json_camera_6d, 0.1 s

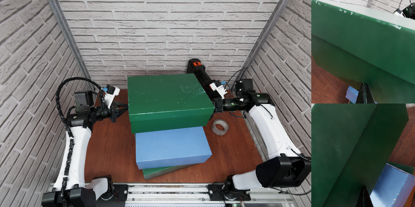R 225 13 701, -88 7 47, 47 10 88, 0. L -131 16 677, 82 -19 55, 57 41 -71, 0. Camera 883, 1 -63 -78
{"right": {"position": [0.225, 0.013, 0.701], "rotation": [-0.016, -0.992, 0.122, 0.471, 0.100, 0.876], "gripper": 0.000}, "left": {"position": [-0.131, 0.016, 0.677], "rotation": [0.094, -0.891, -0.444, 0.570, 0.414, -0.710], "gripper": 0.000}}

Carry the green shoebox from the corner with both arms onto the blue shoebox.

{"right": {"position": [0.221, 0.044, 0.652], "rotation": [-0.037, -0.997, 0.069, 0.332, 0.053, 0.942], "gripper": 0.000}, "left": {"position": [-0.106, 0.049, 0.649], "rotation": [0.089, -0.880, -0.466, 0.505, 0.443, -0.741], "gripper": 0.000}}
